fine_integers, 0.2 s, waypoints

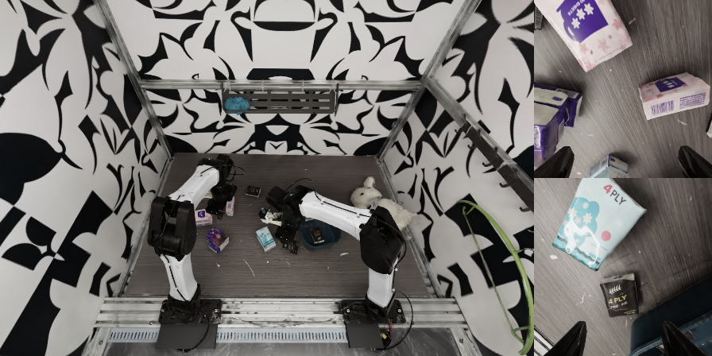R 246 -23 96, 1 4 -100, 91 -41 -1, 62. L 349 223 112, 0 -2 -100, 94 -33 1, 86. Camera -124 64 897, 62 -1 -78, 0 -100 1
24579,-2312,9569,-26182,-16903,-440,6239,34933,22347,11175,25483,18106,-83,8598

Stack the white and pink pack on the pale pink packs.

23799,-2655,9425,-25831,-17958,339,6160,40564,20961,10006,22058,20065,-1919,8720
